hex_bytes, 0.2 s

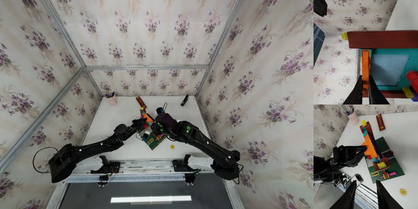R -12 571 304, -51 69 50, 85 35 38, 36. L -82 631 387, 74 0 67, -1 100 2, 9. Camera 883, 0 76 65, 100 0 0

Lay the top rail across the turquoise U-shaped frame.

96A82D7948388FD7ED91B7FF8007E17EF823817916
